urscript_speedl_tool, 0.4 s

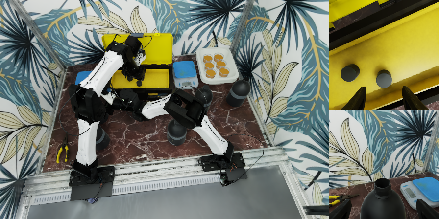R -337 671 453, -99 -1 17, 17 0 99, 90. L -155 688 610, 12 95 28, 92 0 -38, 50. Camera 852, -2 86 51, 100 2 0

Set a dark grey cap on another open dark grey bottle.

speedl(in_tool([-0.065, 0.001, 0.034, 0.00, 0.00, 0.00]), a=5) # right
rq_move(0) # right
speedl(in_tool([-0.013, -0.002, 0.051, -0.01, -0.01, 0.00]), a=5) # left
rq_move(101) # left
